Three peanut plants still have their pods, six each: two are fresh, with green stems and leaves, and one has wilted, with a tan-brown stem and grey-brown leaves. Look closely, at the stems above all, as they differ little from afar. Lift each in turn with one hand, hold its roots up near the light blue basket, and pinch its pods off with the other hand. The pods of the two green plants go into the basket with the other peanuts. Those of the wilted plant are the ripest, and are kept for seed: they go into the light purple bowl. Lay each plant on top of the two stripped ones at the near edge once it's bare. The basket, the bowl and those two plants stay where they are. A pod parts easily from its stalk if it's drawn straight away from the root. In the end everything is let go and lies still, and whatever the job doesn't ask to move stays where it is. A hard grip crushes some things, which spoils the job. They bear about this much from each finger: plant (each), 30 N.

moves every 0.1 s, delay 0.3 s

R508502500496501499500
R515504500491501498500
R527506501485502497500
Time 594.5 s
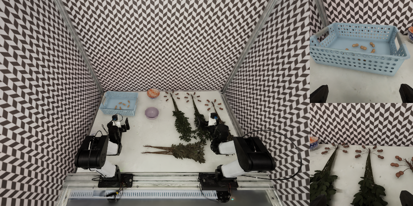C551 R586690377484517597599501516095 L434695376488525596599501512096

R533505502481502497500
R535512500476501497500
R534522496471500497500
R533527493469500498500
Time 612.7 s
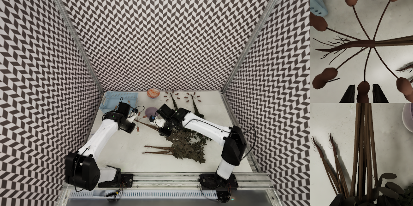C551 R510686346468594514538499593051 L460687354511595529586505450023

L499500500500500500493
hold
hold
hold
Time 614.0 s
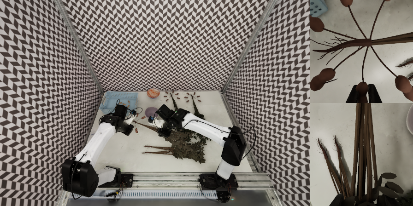C551 R508685344465593513535500594051 L457687350513594531586505449013

R497499502 L525465527498505502500
R496498501 L524476524496504502500
R496498501 L523483524495502501500
R496499501 L524485527496502501500
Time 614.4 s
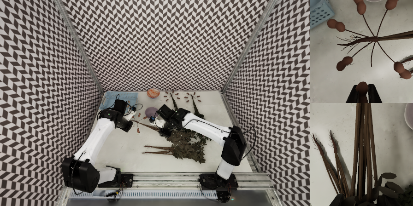C551 R511686345469594513537499593051 L458678354510595530585507447013

R496499501 L526487528497502501500
R497499500 L527491530497502501500
R498499500 L528495530497502501500
L528498530497501501500
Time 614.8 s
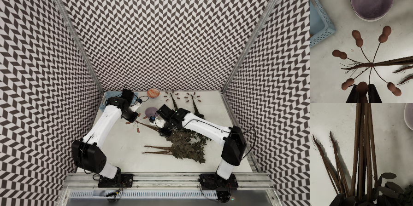C551 R511686345469594514537499593051 L465673365510596526582507443013

L528504529497501501500
L528508528497501501500
L527512527497502501500
L527518525498502500500
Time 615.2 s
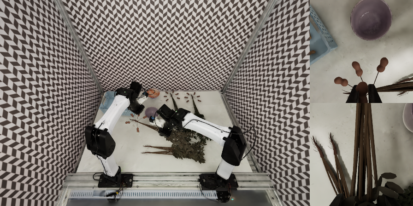C551 R510686345468594514537498593051 L474673377509596525580508441013

L526523522498502500500
L526526521
L527528522500502500500
L526530522502502499500
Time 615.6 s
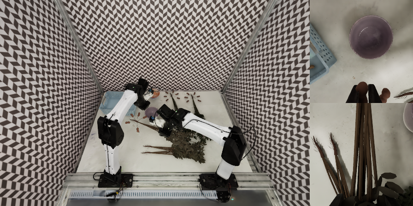C551 R510686345468594514537499593051 L481678387508597522579507439013

L525532520502503499500
L520521515503502499500
L517526511502502499500
L515530508502503499500
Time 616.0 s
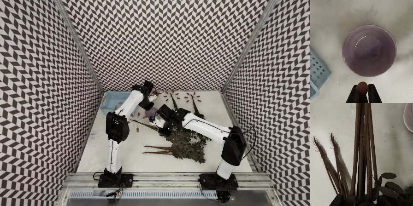C551 R510686345468594514537499593051 L487689393507598520577507437013

L514536507502504499500
L513535505501504500500
L512530505502504499500
L511523504503504499500
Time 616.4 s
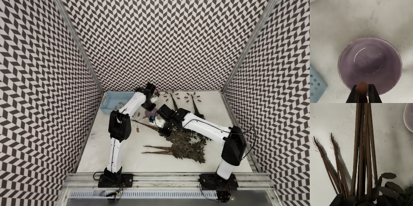C551 R510686345468594514537499593051 L489697396508597521577508436012

L510519502503504499500
L509516502502504499500
L509512502502504499500
L509511501502504499500
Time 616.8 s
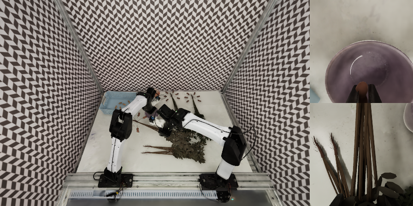C551 R510686345468594514537499593051 L490706397508597522575508435012

L508513499501504499500
L507513498500503499500
L507511499501503499500
L507508499
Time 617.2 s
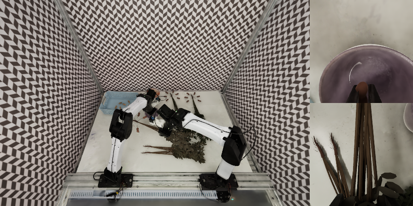C551 R510686345468594514537499593051 L490710398509597523574509433012

L507506498
L507503499500502499515
L507502499500502499515
L507502498499502499510
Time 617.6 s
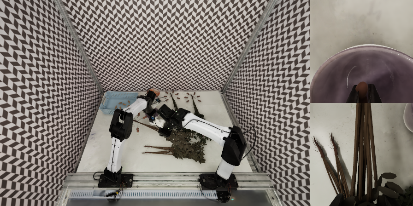C551 R510686345468594514537499593051 L490713397509597524573510433012

L507502498
L506502498
L505502498
L504502499
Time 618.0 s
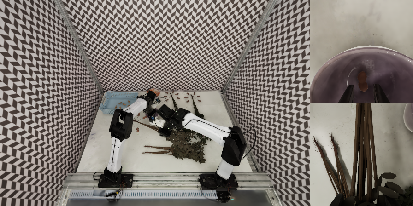C551 R510686345468594514537499593051 L491713398509596525573510432026

L503500499
L502499500
L502498501
L501498501
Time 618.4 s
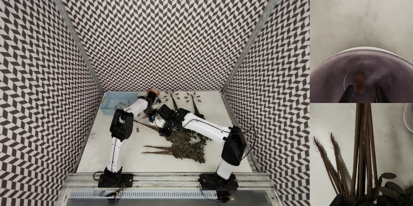C551 R510686345468594514537499593051 L491714397509597524572510431026

hold
hold
hold
L501483500500502502500
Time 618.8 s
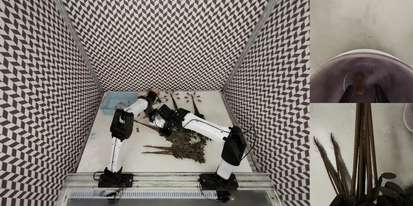C551 R510686345468594514537499593051 L492713398510597524572510431026

L503466502500503503500
L500445501502506504500
L494436497502508506500
L478439483501511508507
L467439474501512509507
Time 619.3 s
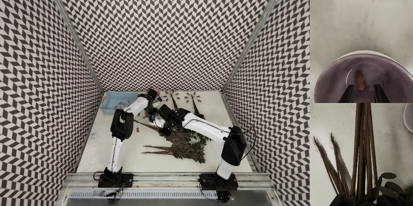C551 R510686345468594514537499593051 L494707399511596525571510430026

L455441464503513509500
L449437462506514508500
L448448463508513507500
L453461466508512506500
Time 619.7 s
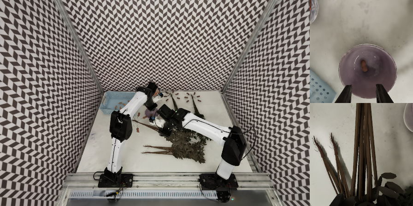C551 R510686345468594514537499593051 L492691396510596525561514422033

L459474469507512506500
L472485481505508505500
L472488482507508505500
L469491478508509505500
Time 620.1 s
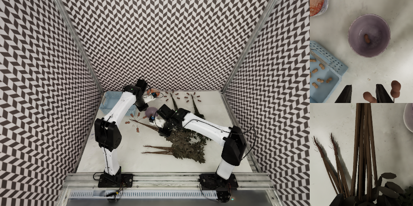C551 R510686345468594514537499593051 L478675385509595529550521416033

L461492471508510505500
L470486482509507503500
L473489484511509503500
L476497482510510503500
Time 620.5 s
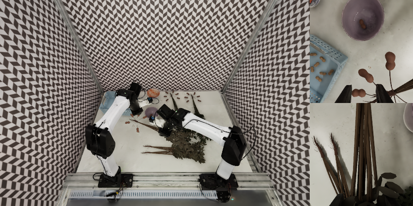C551 R510686345468594514537499593051 L470675377507595529541524412033

L475504476508511504500
L476499481509510503500
L483498487510509502500
L488501490509509502500
